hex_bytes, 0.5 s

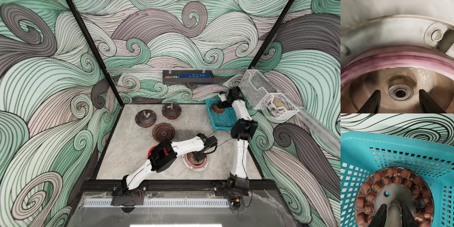R 458 685 678, -10 81 58, 99 0 17, 19. L 187 765 246, 2 100 1, 46 0 -89, 56. Camera 795, 0 76 65, 100 0 0

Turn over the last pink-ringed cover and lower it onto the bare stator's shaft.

800800800800800800FFF8007F87F8802806814FFF
